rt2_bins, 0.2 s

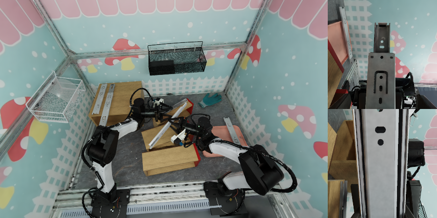R 307 -40 236, 42 91 0, 2 -1 100, 41. L 373 -46 240, -6 -100 -1, 1 -1 100, 77. Camera -104 2 863, 63 -2 -77, -6 -100 -3

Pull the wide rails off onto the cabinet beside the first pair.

0 128 128 128 128 128 128 255 120 120 128 126 127 124 43
